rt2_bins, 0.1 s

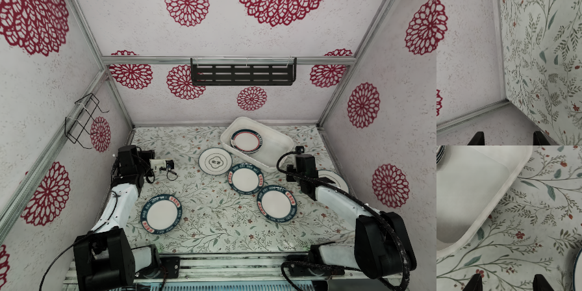R 361 -288 116, 73 -13 -67, -9 -99 9, 37. L 384 335 193, 85 -8 -52, -52 4 -85, 37. Camera -132 63 881, 64 -1 -77, -1 -100 0

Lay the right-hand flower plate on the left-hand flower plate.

0 116 119 128 103 137 133 152 128 128 128 128 128 128 151
